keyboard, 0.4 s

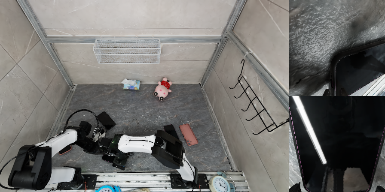R -116 862 227, 2 100 -1, 30 1 95, 80. L -259 860 265, 51 84 -15, 81 -54 -24, 13. Camera 888, 0 77 64, 100 0 0

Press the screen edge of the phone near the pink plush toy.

R> d1 f2 L> f2 x1
